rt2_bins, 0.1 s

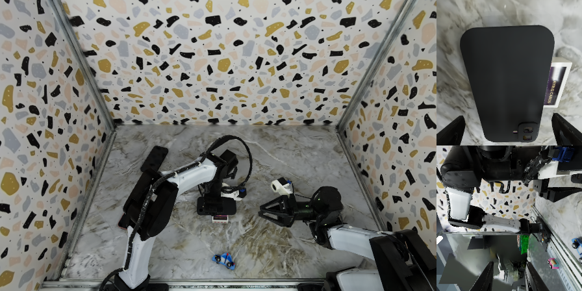R 194 -88 198, -1 100 0, -2 0 -100, 35. L 302 65 52, 1 0 -100, -100 1 -1, 91. Camera -138 62 889, 65 -1 -76, 0 -100 1

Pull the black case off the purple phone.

0 128 128 128 128 128 128 158 128 128 128 128 128 127 0
